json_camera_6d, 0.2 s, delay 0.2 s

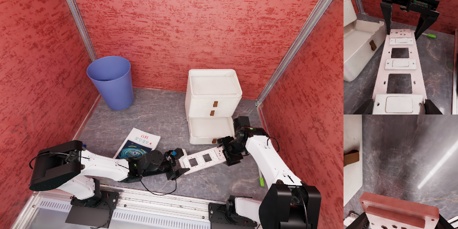R 242 191 754, -22 48 85, 29 86 -41, 70. L 57 218 703, 88 2 47, 31 73 -61, 56. Camera 821, 2 -62 -78
{"right": {"position": [0.242, 0.191, 0.754], "rotation": [0.931, -0.157, 0.330, 0.292, 0.862, -0.415], "gripper": 0.070}, "left": {"position": [0.057, 0.218, 0.703], "rotation": [0.355, -0.686, -0.635, 0.309, 0.727, -0.613], "gripper": 0.056}}

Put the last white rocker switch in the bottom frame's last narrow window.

{"right": {"position": [0.242, 0.191, 0.754], "rotation": [0.931, -0.158, 0.329, 0.292, 0.863, -0.413], "gripper": 0.054}, "left": {"position": [0.057, 0.226, 0.713], "rotation": [0.369, -0.693, -0.619, 0.316, 0.720, -0.617], "gripper": 0.015}}
